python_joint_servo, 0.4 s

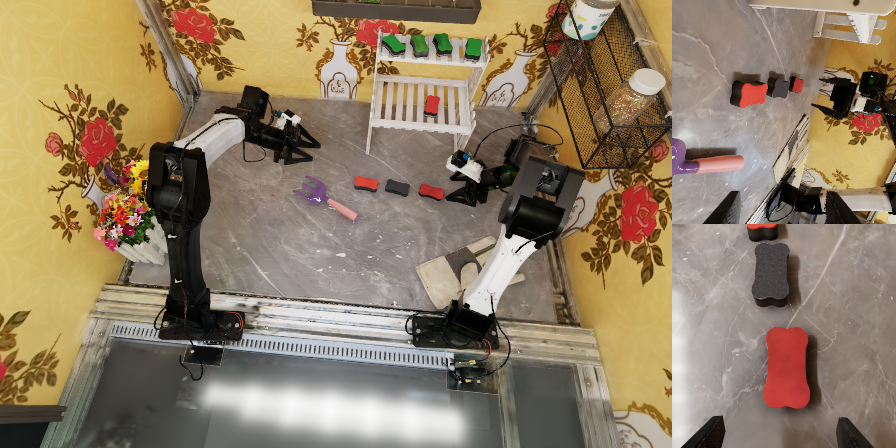R joints -22 119 84 -59 -45 -97, 385 -333 64, 21 67 -71, 96 -29 0, 63. L joints -14 124 99 -39 60 -35, 436 56 148, 1 -89 -46, 12 -45 88, 50. Camera -171 -36 897, 46 2 -89, 3 -100 -1
right.servo_j([-0.385, 2.086, 1.458, -1.028, -0.787, -1.692])
right.gripper.move(0.063)
left.servo_j([-0.239, 2.163, 1.721, -0.684, 1.049, -0.611])
left.gripper.move(0.050)

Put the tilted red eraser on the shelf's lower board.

right.servo_j([-0.344, 2.138, 1.375, -0.793, -0.788, -1.595])
